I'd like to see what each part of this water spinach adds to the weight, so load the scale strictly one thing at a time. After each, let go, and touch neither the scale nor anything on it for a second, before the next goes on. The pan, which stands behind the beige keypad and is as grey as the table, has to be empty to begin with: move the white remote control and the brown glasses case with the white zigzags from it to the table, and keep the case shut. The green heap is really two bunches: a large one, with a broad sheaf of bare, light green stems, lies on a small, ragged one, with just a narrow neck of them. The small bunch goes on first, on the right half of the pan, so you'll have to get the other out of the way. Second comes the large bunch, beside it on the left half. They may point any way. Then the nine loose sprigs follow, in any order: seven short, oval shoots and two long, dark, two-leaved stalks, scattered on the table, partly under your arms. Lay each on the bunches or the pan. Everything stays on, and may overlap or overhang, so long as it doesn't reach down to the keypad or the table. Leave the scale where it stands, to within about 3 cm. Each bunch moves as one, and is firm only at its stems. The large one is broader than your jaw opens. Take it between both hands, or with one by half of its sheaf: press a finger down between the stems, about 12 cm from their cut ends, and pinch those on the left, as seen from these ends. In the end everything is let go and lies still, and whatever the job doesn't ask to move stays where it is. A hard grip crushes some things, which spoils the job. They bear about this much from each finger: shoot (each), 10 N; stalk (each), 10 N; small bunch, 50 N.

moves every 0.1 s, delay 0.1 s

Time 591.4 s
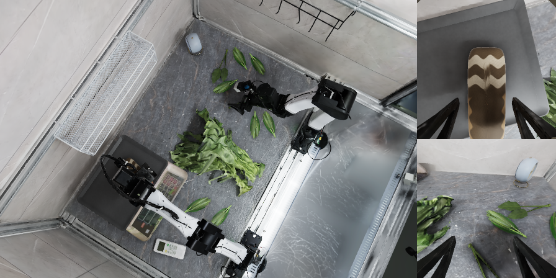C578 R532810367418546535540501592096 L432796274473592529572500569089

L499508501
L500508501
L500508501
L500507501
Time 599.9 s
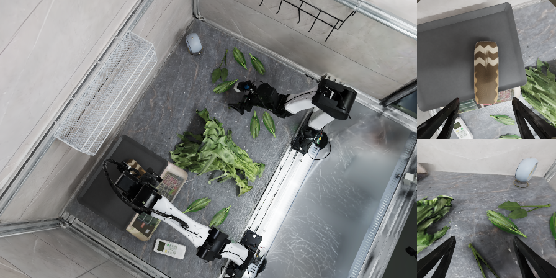C578 R532810367418546535540501592096 L439782267475593526572500570089

hold
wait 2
L494506506
L489514512
L486523515
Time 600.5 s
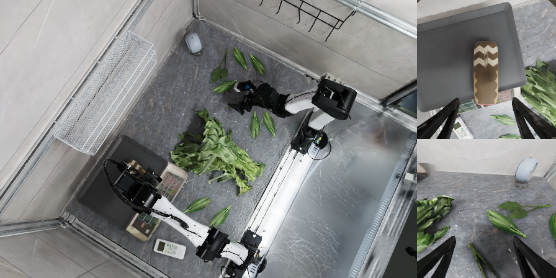C578 R532810367418546535540501592096 L439783268475593526572500569089

L486529515
L487529512
L488528510502499503500
L492524506502499502500
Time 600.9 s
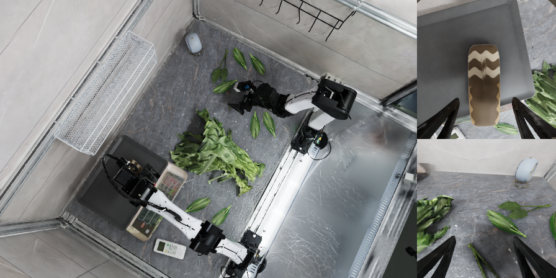C578 R532810367418546535540501592096 L436791272477594525573499568089

L494521504
L494512504502498502500
L495510503
L497509502
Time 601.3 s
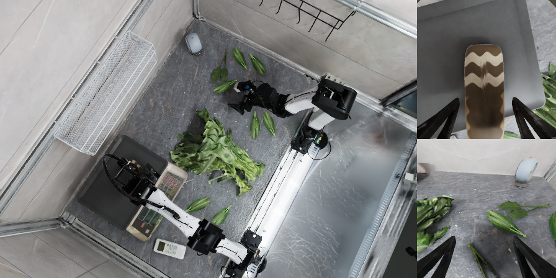C578 R532810367418546535540501592096 L435796273476594526573499568089

L498508501
L499507500
L500507500
L500507499
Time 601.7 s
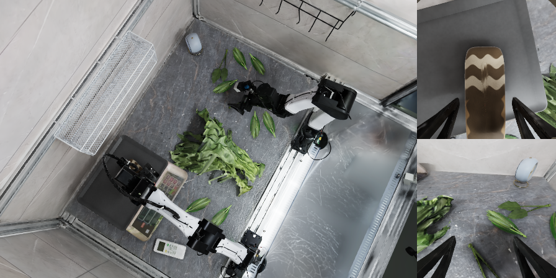C578 R532810367418546535540501592096 L434797273475593527573500569089

L500505499
hold
hold
L500498500
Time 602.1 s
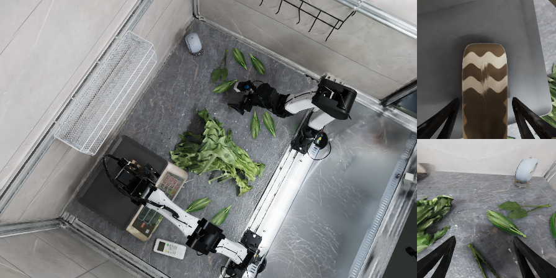C578 R532810367418546535540501592096 L434799273476593526572499569089

L500498500
L500498499
L501498499
L501498499
L500498499
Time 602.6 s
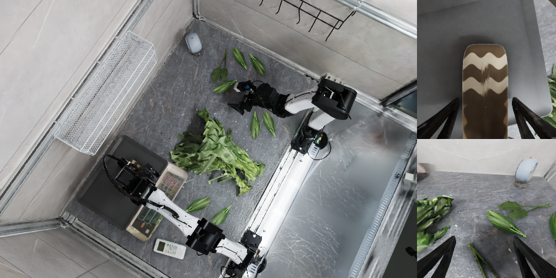C578 R532810367418546535540501592096 L434799273476593527572499570089

L500497500
L500496500
L500496500
L500497500
L500497500
L500497500
L500497500
L500497500
L500497500
L500497500
L500497500
L500497500
L500497500
L500497500500501501479
L500497500500501501479
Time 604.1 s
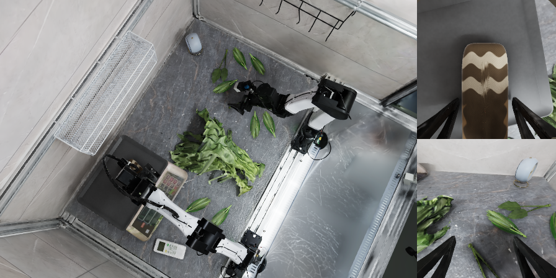C578 R532810367418546535540501592096 L434800273476593526572499570089

L500497500500500501489
L500497500
L500498500
hold
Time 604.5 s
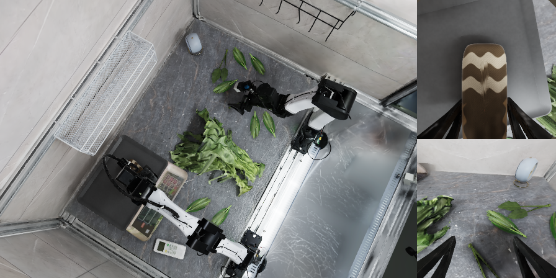C578 R532810367418546535540501592096 L435799273476593527572499570069

L499501499500500500485
L499502499499500500485
L499502499500500500492
L499502499500500500493
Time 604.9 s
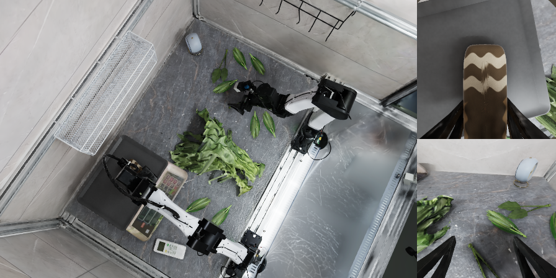C578 R532810367418546535540501592096 L435799273475593527572499570062

L500501500500500500493
L500501500500500500493
L500501499
L499501500
L500502500
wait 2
L501492498
L502482497
L511475486500497500490
L520468475500495500490
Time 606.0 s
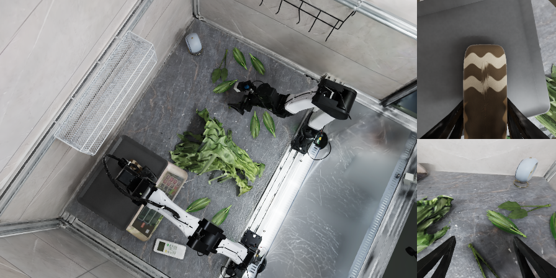C578 R532810367418546535540501592096 L435799273475593526572499570062

L533470459500492501490
L540475447501489501490
L541487440501485502490
L536495440502483503490
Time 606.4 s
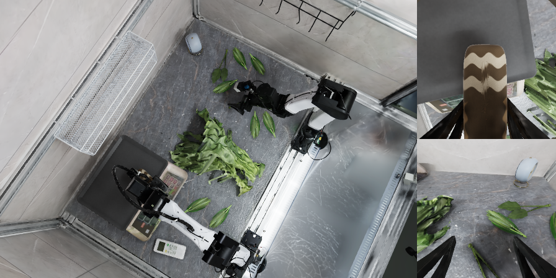C578 R532810367418546535540501592096 L449791260476594524569499573062

L534505443502481504490
L532512445503481505490
L530520448503481505490
L528524450503481505490
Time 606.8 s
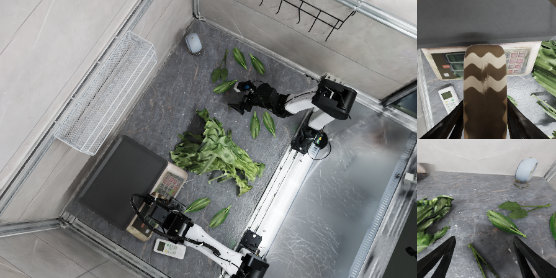C578 R532810367418546535540501592096 L463793242472594520558500582062

L521530458503483505490
L517535463503484505490
L508539474502487505490
L503541481502489505490
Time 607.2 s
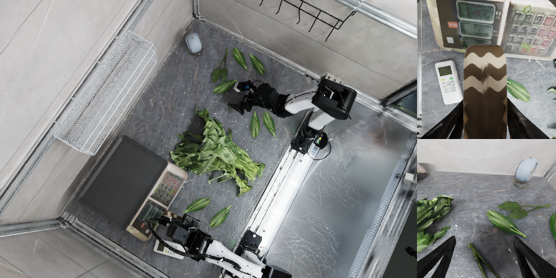C578 R532810367418546535540501592096 L478805224467593515542500591062

L495537490502491505490
L490534495503492506490
L485526499503493506490
L485525501502495505490
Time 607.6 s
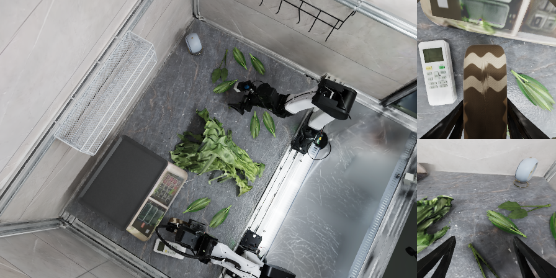C578 R532810367418546535540501592096 L481818220465593513536500593062

L486520501502496504490
L488517501501496503490
L489510500501497502490
L490506500501497501490
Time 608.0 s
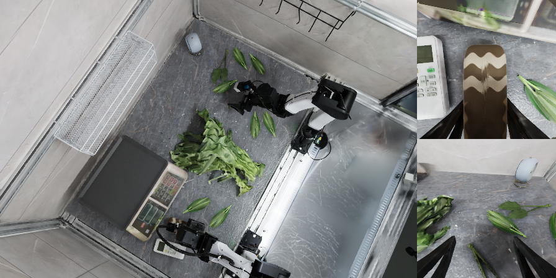C578 R532810367418546535540501592096 L480824220462592514535500594062

L493504499500497501490
L495505499
L497505498
L498506498500497498490
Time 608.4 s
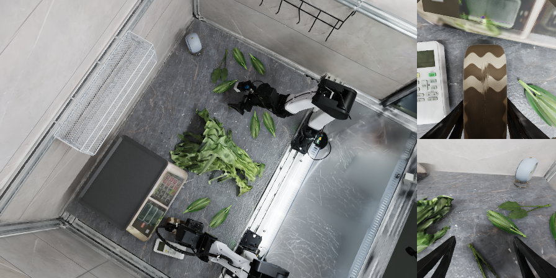C578 R532810367418546535540501592096 L478824220460591514534500594061

L499505498
L498502499
hold
hold
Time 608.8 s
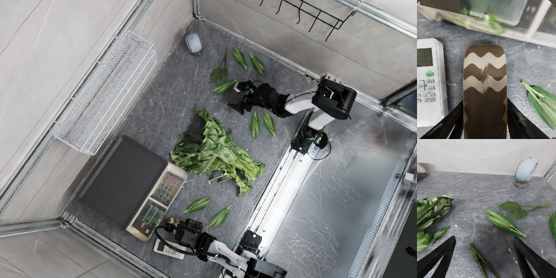C578 R532810367418546535540501592096 L478826220461591514533500594062

hold
hold
R500490491 L500500499499500500516
R500480483500501499500 L500500499499500500516
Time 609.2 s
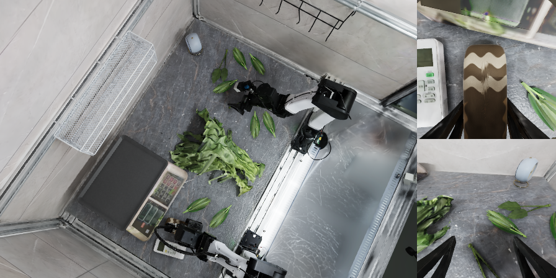C578 R532810366418546535540501592096 L478826220461591514532500595063

R499469464500503498500 L500500499500500500512
R500465452499506496500
R501468441498510493500
R505472439498514490500 L500499502
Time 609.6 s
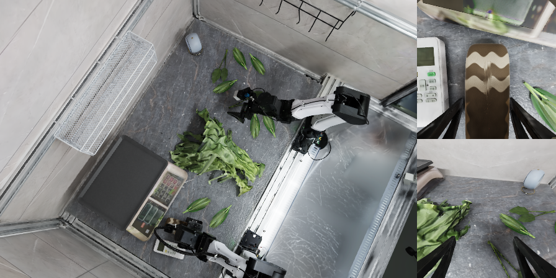C578 R529799351416544532536501593096 L478826219461591513531500595076

R510478438498519488500 L503486501
R513481441500522487500 L506474500
R515484443501524487495 L510455500501505501500
R515488444503525487495 L515444500501510501500
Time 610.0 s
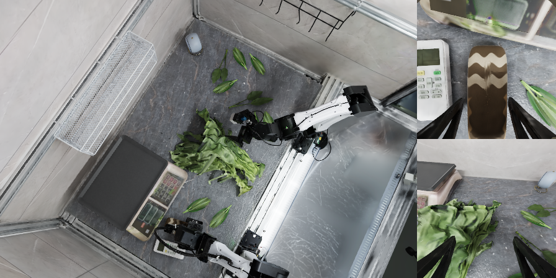C578 R526788322420551532538503592095 L478821219460591513531500595076

R517493448505524489500 L526444502500516499496
R517494452507522491500 L537450505499521497495
R517499464508519493500 L544465511498521495495
R515502471508517495500 L546476516498520495500
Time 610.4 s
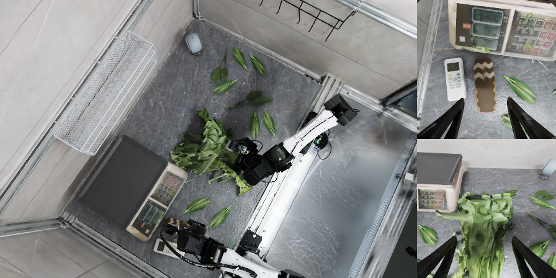C578 R525785295431560540550500586092 L480801220455587520542501591072

R513510487508514496500 L539496518498517495500
R510515497509511498500 L529508515499513496500
R509510508509508499500 L517511508500507497500
R506501510508505500500 L511511504500504497500
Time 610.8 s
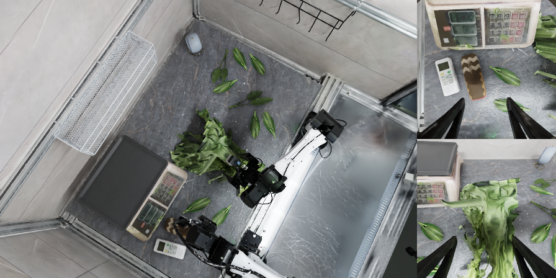C578 R527790285439563548559496581092 L489797225460588525555501583071

R504493509507503501500 L508507502500503498500
R503491508507502502500 L506505502
R503491507507501501500 L507505502
R502491507508501501500 L507505502
